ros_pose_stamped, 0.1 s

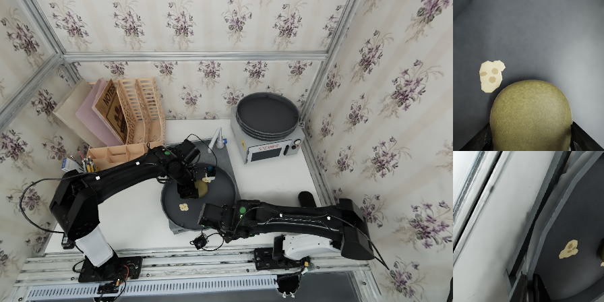R 106 -84 111, 35 21 -91, 77 49 41, 5. L 251 11 109, 6 -31 -95, -99 -14 -2, 68. Camera -151 -71 844, 62 -6 -78, -7 -100 2
right_pose: {position: {x: 0.1058, y: -0.0838, z: 0.1114}, orientation: {x: 0.469, y: 0.858, z: 0.180, w: 0.108}}
right_gripper: {position: 0.0047}
left_pose: {position: {x: 0.2512, y: 0.0111, z: 0.1085}, orientation: {x: 0.746, y: -0.647, z: 0.124, w: 0.097}}
left_gripper: {position: 0.0680}

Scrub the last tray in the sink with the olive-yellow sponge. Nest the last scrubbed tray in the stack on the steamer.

right_pose: {position: {x: 0.1059, y: -0.0835, z: 0.1114}, orientation: {x: 0.470, y: 0.858, z: 0.180, w: 0.108}}
right_gripper: {position: 0.0000}
left_pose: {position: {x: 0.2731, y: 0.0473, z: 0.0969}, orientation: {x: 0.757, y: -0.641, z: 0.103, w: 0.072}}
left_gripper: {position: 0.0275}
